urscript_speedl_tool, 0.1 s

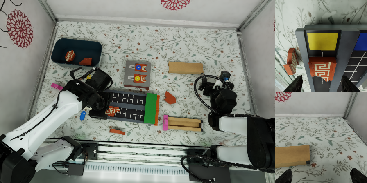R 388 707 320, 19 30 93, 98 -7 -18, 92. L -126 698 162, 20 98 -3, 13 1 99, 61. Camera 800, 2 94 34, 100 -2 0

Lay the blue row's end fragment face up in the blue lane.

speedl(in_tool([0.000, 0.000, 0.000, 0.00, 0.00, 0.00]), a=5) # right
rq_move(0) # right
speedl(in_tool([0.008, -0.004, 0.042, 0.02, 0.01, 0.00]), a=5) # left
rq_move(86) # left
